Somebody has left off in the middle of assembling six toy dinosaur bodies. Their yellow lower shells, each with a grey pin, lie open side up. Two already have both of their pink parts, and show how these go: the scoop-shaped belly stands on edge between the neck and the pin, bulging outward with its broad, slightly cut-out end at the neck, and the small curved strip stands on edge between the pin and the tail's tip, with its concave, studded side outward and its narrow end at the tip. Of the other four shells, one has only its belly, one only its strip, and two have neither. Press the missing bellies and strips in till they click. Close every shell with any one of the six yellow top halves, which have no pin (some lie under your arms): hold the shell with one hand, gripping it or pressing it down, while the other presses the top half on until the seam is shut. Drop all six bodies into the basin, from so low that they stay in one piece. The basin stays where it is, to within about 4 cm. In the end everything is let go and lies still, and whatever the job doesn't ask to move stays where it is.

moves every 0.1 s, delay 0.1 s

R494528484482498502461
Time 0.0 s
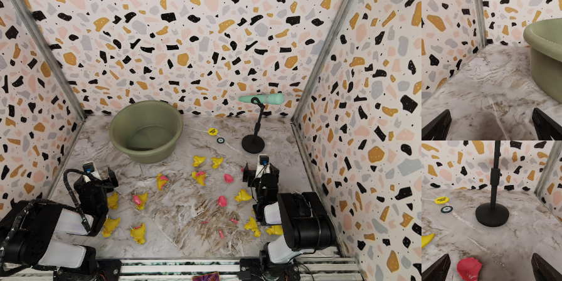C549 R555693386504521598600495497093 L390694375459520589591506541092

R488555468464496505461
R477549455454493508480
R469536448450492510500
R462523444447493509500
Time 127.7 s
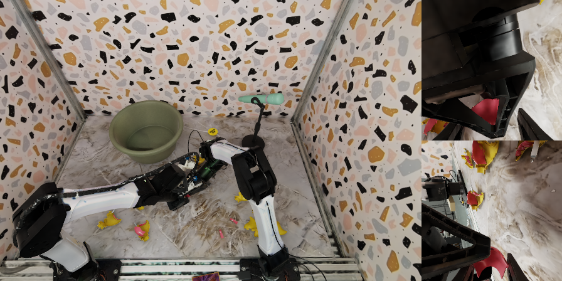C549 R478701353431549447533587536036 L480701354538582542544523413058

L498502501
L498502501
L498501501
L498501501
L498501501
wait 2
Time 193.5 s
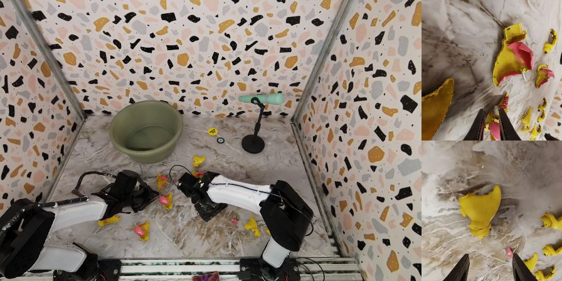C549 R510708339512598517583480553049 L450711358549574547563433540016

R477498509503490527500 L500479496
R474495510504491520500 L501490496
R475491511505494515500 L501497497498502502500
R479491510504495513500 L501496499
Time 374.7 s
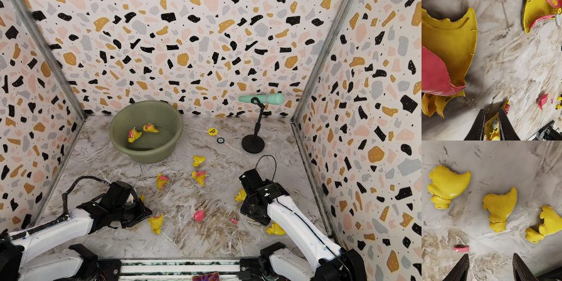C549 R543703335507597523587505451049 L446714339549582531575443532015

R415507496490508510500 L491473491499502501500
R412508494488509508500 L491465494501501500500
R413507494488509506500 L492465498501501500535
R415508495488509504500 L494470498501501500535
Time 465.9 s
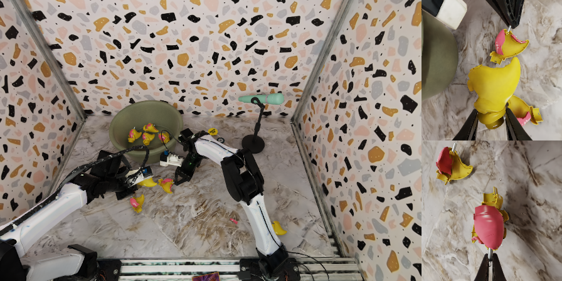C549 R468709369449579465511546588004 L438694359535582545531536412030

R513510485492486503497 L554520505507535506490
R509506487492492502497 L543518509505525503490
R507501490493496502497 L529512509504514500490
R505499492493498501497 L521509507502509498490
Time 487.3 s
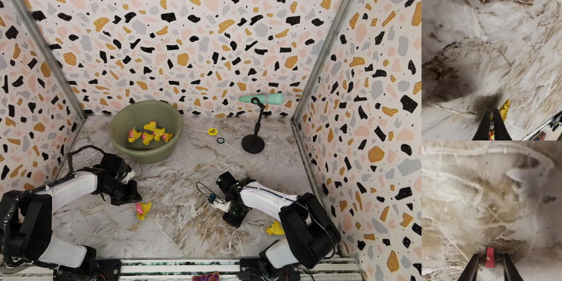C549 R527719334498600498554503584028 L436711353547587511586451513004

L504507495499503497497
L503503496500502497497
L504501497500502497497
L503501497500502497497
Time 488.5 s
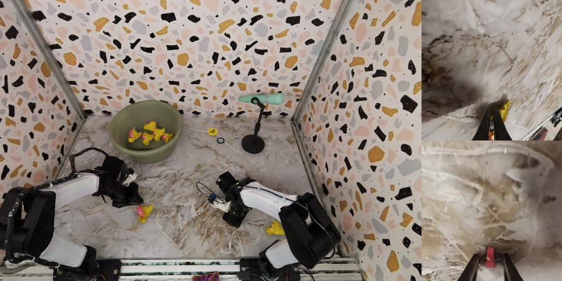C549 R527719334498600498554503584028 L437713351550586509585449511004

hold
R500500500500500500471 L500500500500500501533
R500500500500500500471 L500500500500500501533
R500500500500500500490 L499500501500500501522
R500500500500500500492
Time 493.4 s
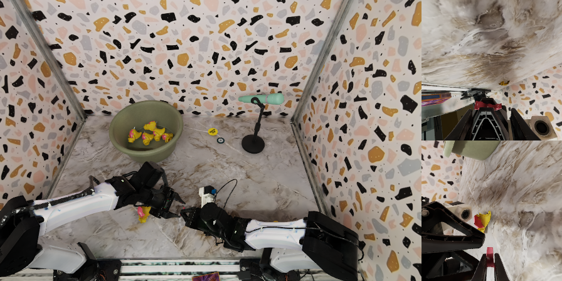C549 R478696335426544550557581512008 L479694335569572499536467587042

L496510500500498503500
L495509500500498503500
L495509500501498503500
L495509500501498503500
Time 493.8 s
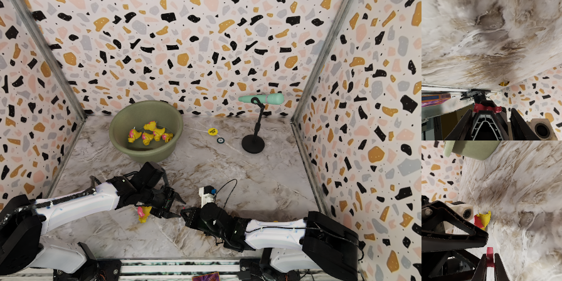C549 R478696335426544550557581513008 L479694336569573499536467587042

L496508500
L497506500
L498502500
hold
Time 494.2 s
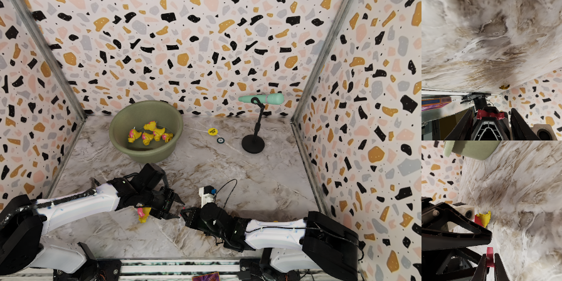C549 R478696335426544550557581513008 L478696336567574500536467588042

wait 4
L501498500
L502498500
L503499499
L503499499500501499500
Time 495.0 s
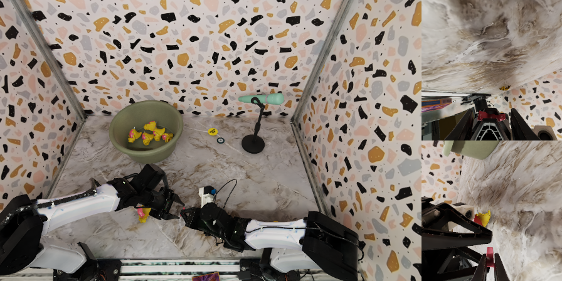C549 R478696335426545550557581513008 L478697335567574500536468588042

L502499500
hold
hold
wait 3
L501500500499500499460
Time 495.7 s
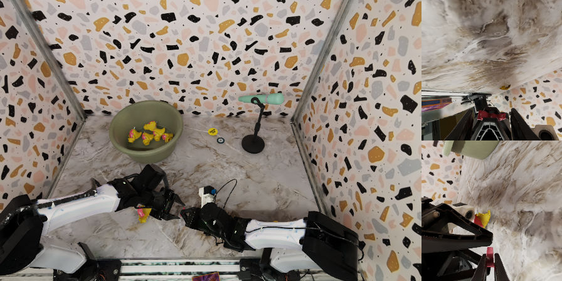C549 R478696335426545550557581513008 L479697335567574500536467587042

L501500499499500499460
L502500499499500499470
L502500499499501500470
L501500499499500500470
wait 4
R500500500500500500514
R500500500500500500509
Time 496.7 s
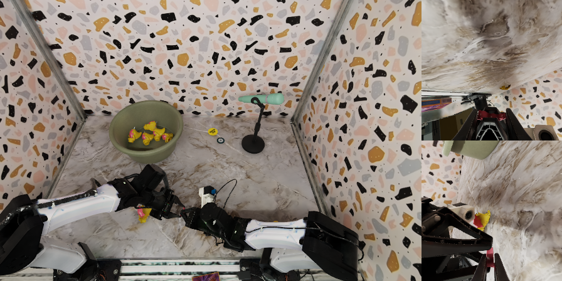C549 R478696335426545550557581513009 L479697335567574500536468587031

R500500500500500500507
hold
hold
hold
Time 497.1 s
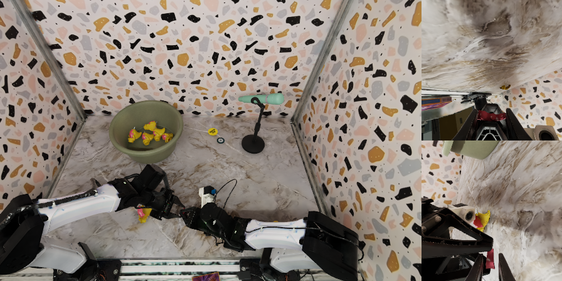C549 R478696335426545550558581512017 L479697335567574499536469588031

hold
R504503499499501498500
R509506497498502496500
R521510495496504492500 L497501501501501501490
R531512493495507490500 L495504500502502502490
R548517491492513484500 L485510499502505508490
R562523489490518479500 L476516497503507514490
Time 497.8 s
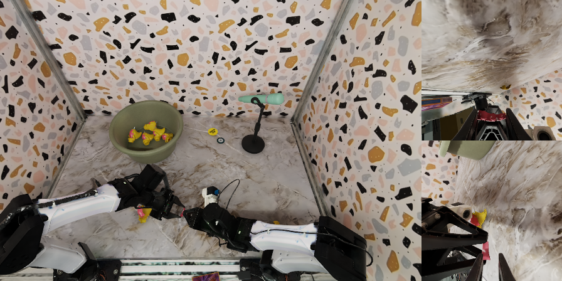C549 R481696334428548550560579511017 L479697335567574499536468588031

R576525487485523473533 L463517502505513524490
R584523486482527470533 L455515508508518531490
R588520487478528468517 L449511513508527538490
R592521486476528467500 L442512512506534543490
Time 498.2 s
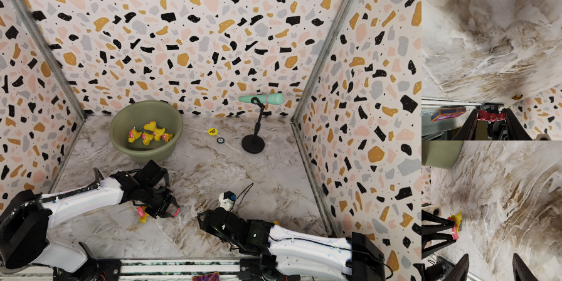C549 R500697329448566554573567489049 L472699337552585496553472580031

R595524486472527469500 L437513510500540545490
R596523486469527472500 L433513507495543546490
R594521486466527480500 L436512507490544543490
R589518485465526486500 L440510507486543539490
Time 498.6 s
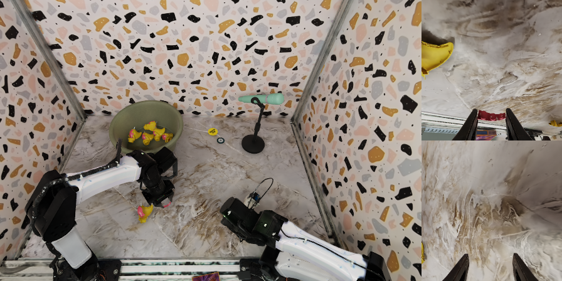C549 R526701330482587547576542451049 L462702345516598489583492555031

R583516483465527493500 L447510505486536532490
R575516481465526498500 L454509503486529526490
R553512481471519502500 L461505496489519520490
R535509483478512504500 L469502493491512515490
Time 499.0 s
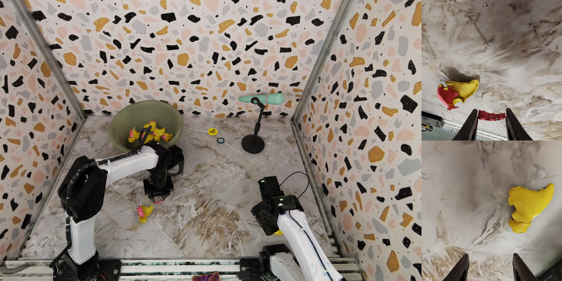C549 R556706330504598519547515413049 L453708350487597481595518526031

R513503486487502504500 L474499491493507511490
R504500488492499503500 L478497492494505510490
R498499489494497502500 L479498493495503509490
R497499488494498502500 L481498493495502509490
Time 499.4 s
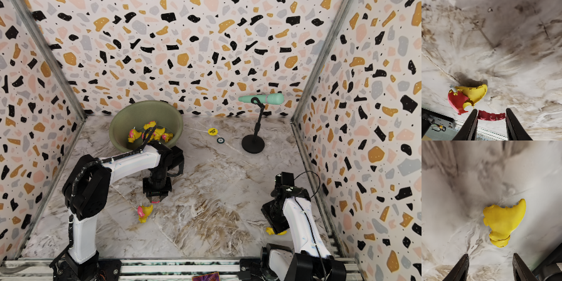C549 R562708329502600508541507409050 L451708350481596479595523519031

R498499488494500502500 L481498493496502508490
R498499488494500502500 L482498493496502508490
R499500490494500501500 L484498493496501507490
R499500492496500501500 L488499493496501506490
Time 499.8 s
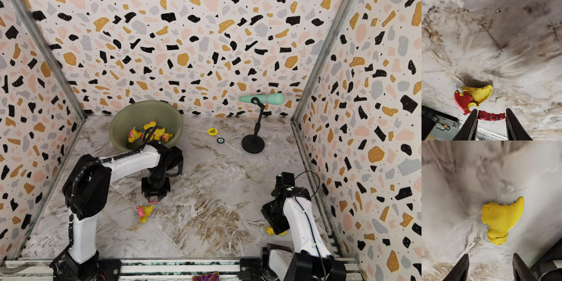C549 R561708327501600506542505409050 L449708349478595478595526518031

R499500495 L492500495497500504490
R500500498 L496500496
L499500498
hold
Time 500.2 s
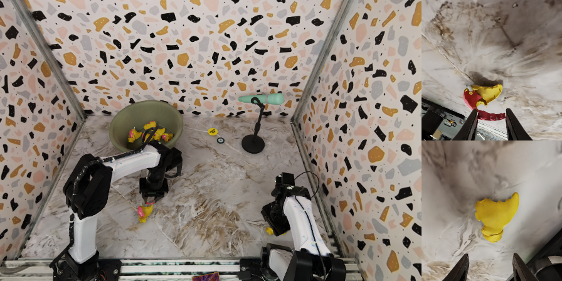C549 R561708326500600503542503409050 L446708348474593476594531516031

hold
hold
R501505505502500500500 L499503501503500499490
R503510508504499499500 L499506503506500499490
R503519505502499500500 L497508502506500500490
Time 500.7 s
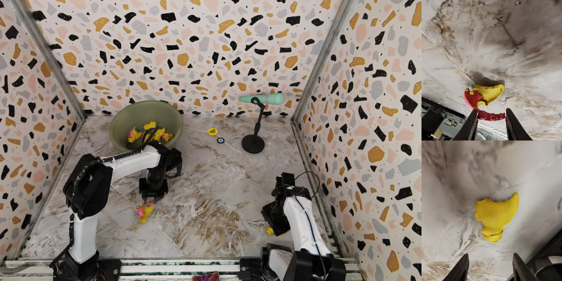C549 R561708326500600504542503409050 L445708347473593475593532516031

R502528500 L497506502507500499490
R501529496498499500500 L499503504506499499490
R500526496498499500500 L501500505505499498490
R500518498 L504497507506499497490
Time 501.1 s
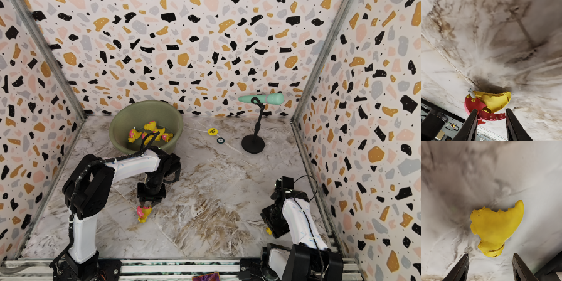C549 R562714326500600503542503409050 L443712346470592475593534515031

R500514498499500500500 L504497507505499497490
R500509498 L504497506505499497490
R500508497 L504496506505499498490
R499507496 L503496505505499498490
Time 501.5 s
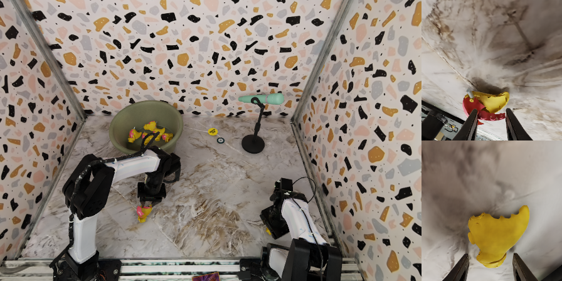C549 R562717326500600503542503410050 L443712346470592476593534515031

R499507496 L503496505504499498490
R499507495 L502496503503499498490
R499507495 L502498502
R499505496
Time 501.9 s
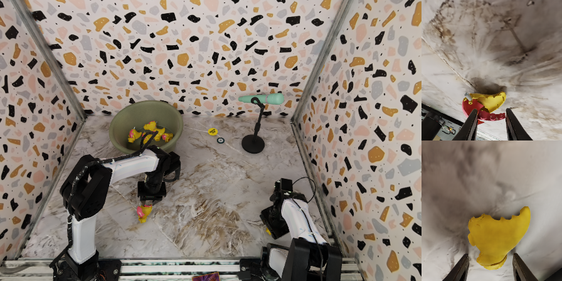C549 R562718326500600503542503409050 L443711347472594479593532517031

R500503498
hold
hold
hold
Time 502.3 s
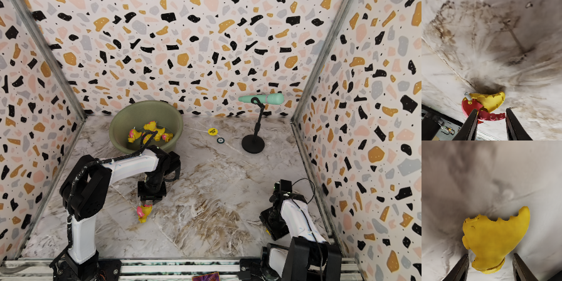C549 R562719325499600502542502409050 L444711347472594479593531518031

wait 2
L499501500
L498502501
L497504501499500501490
L496506501
L495509501498501502490
L495512502498501503490
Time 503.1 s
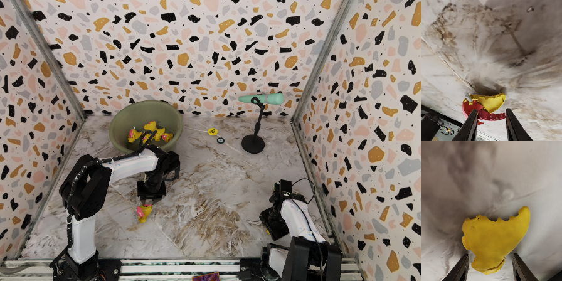C549 R562719325499600502542502409050 L443711348473594479593531519031

L494514501497501504490
L494517501496501504490
L494519499495501504490
L494519497495501504490
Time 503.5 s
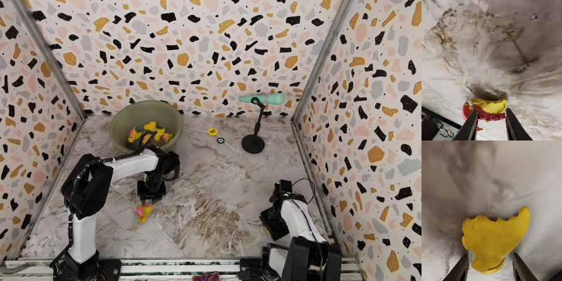C549 R562719325499600502542502409050 L442713349472594479593532519031

L495517495495502504490
L494515495495502504490
L495512495496502503490
L496511496496502503490
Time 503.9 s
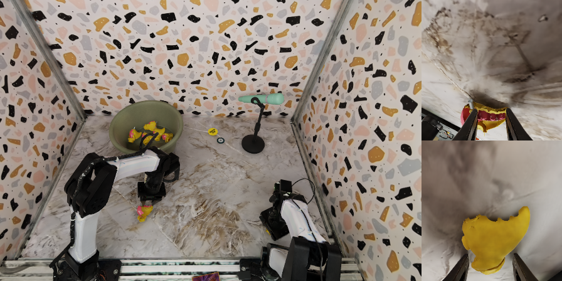C549 R562719325499600502542502409050 L442716349470593477592534519031

L496510496496502503490
L497509497497502502490
L497508497497502502490
L497507497497501502490
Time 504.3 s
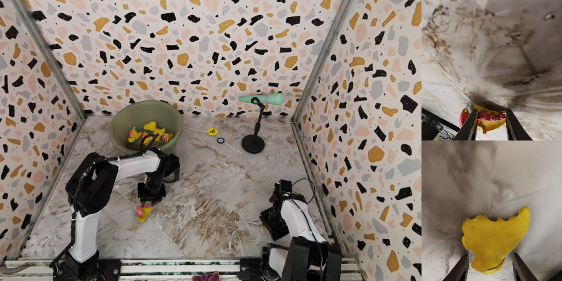C549 R562719325499600502542502409050 L441717348470592477592535519031

L497507497498501502490
L498506498
L499506499
L499506500
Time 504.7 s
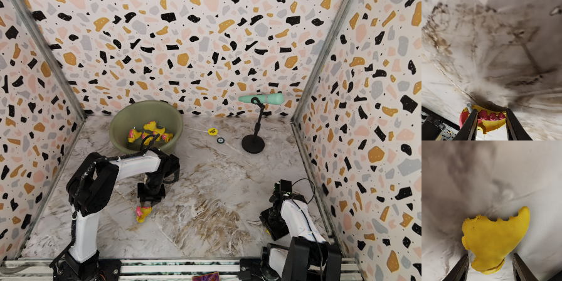C549 R562719325499600502542502409050 L441717348468592475592536517031

L500506500
L500506500
L500506500
L500506500
L500506500
L500506500
L500506500
L500506500
L500504500
L500501500
L500502500500500500514
L500502500500500500505
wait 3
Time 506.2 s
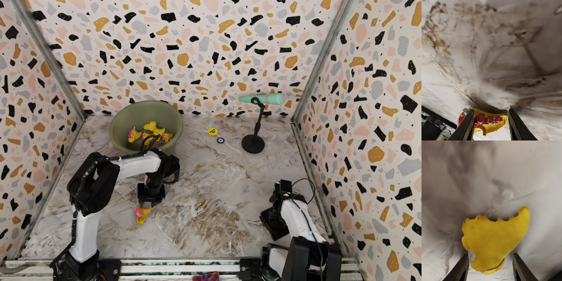C549 R562719325500600502542502409050 L440717348468591475591537516037

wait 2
L500498498499499500500
L500495497
L501492497498499501508
L502488497498499501508
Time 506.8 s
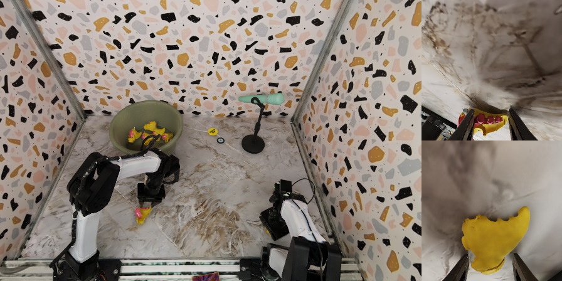C549 R562719325500600502542502409050 L440717348468591475591537516037

L507484498498499499505
L512481499498500497500
L518479501497500489500
L522479501495499482500
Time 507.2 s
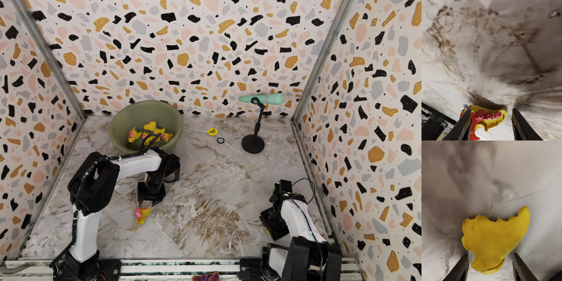C549 R562719325500600502542502409050 L441715348468591475591537516044

L516480501494497469500
L509479504494494458500
L498477506500491447479
L496476508507492441479
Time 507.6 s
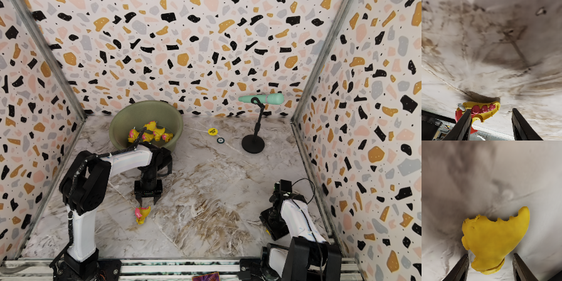C549 R562719325500600502542502409050 L441714349492594466597515520040

L496477508517494439488
L499477513526495440500
L497479512532494446500
L495480512536493453500
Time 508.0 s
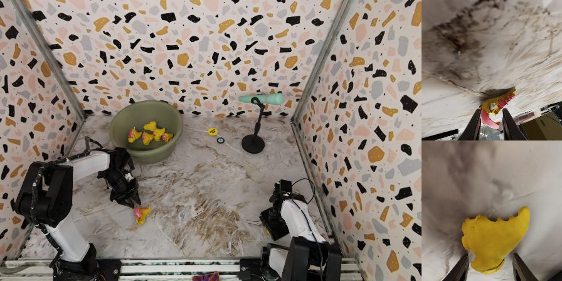C549 R562719325500600502542502409050 L432712346544587476587466535023

L498481511533494464500
L500481512528495474500
L506479516523499482500
L508479517518501488500
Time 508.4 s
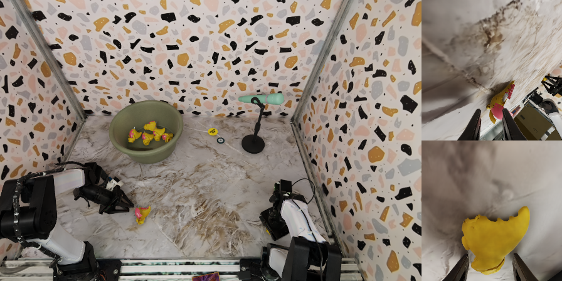C549 R562719325500600502542502409050 L428712344569573498568436535023

L508480516514502491500
L507481514511501493500
L506482512510501493500
L506482512509500494500
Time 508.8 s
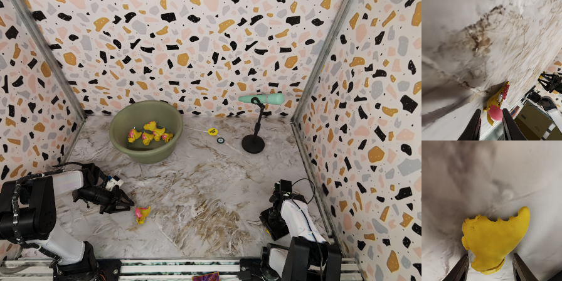C549 R562719325500600502542502409050 L428711346572570501566431530023

L505484511508500494500
L504488509506500496500
L502492507504500497500
L501496505
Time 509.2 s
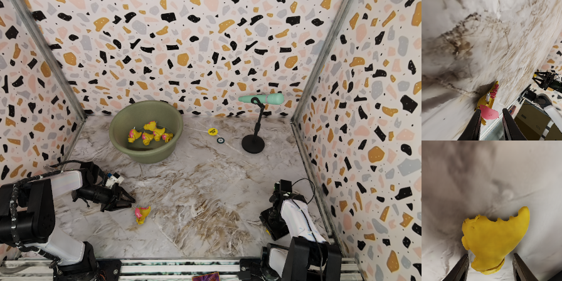C549 R562719325500600502542502409050 L430708348575566505563427526023

L500498502
hold
hold
hold
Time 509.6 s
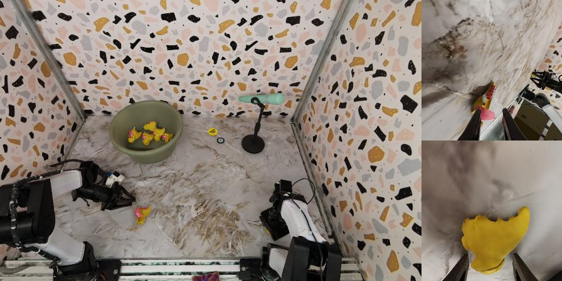C549 R562719325500600502542502409050 L430707348576565507562425524023

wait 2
L497505509504497504500
L496508517509493507500
L499513514511492508500
L503518505509493509500
L506520499504495507500
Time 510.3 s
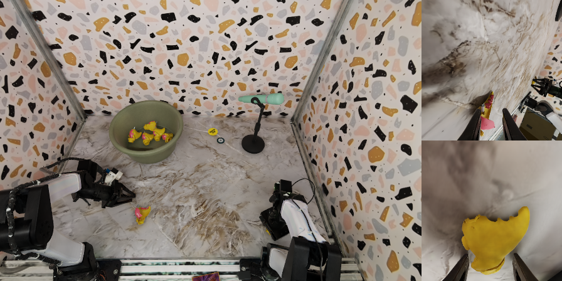C549 R562719325500600502542502409050 L430707352573566517563425520023

L506519500501496506500
L506517500500497504500
L506517498499498504500
L505515495498498504500
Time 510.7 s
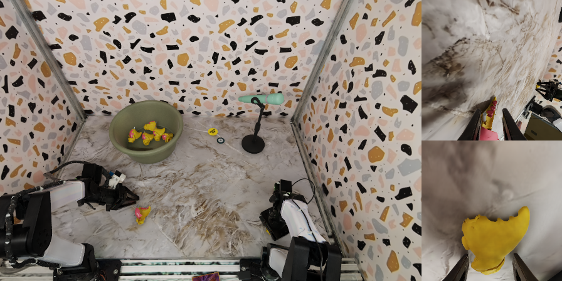C549 R562719325500600502542502409050 L433710352572567520564426519023

L503514495498498504500
L500512496498498503500
L499510496498499503500
L498509497498499503500
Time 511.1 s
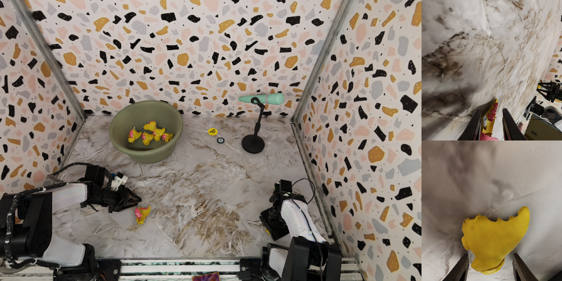C549 R562719325500600502542502409050 L434712351571567520564426519023

L499509496498499503500
L499509496498499503500
L499509496498499503500
L499508496498499503500
L499506497498499502500
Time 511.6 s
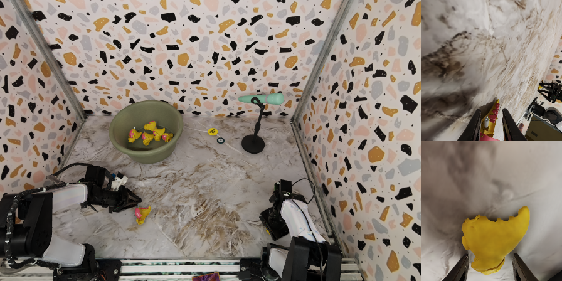C549 R562719325500600502542502409050 L434713351571568520565427520023

L499504499
L499502500
hold
hold
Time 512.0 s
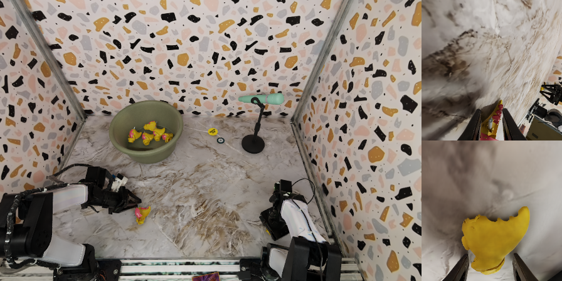C549 R562719325500600502542502409050 L434714350569569520566428521023

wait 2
L501502499
L502502499
R500500500500500500460 L502501500500500500477
R500500500500500500460 L502500500501500500477
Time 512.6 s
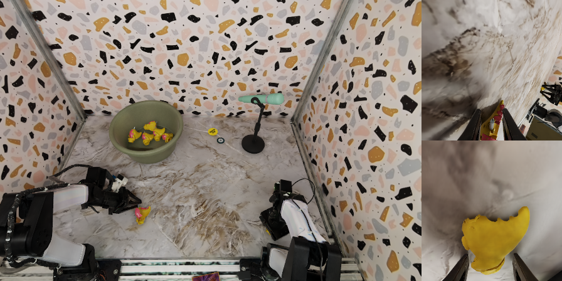C549 R562719325500600502542502409050 L434714350569569520566428521023

R500500500500500500469 L501500501501500500493
R500499500500500500470
R500500500500500500470
hold
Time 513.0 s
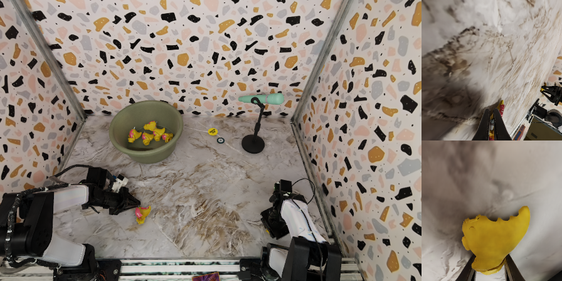C549 R562719325500600502542502409031 L434715350569569520566428521004

R499497497499500501490 L499497497498500501497
R498493493497500501490 L499495494495499501497
R496486496498499502490 L499487499496496502497
R494479502501498503490 L499478506498493503497
R482473517505489505490 L517468514502494504497
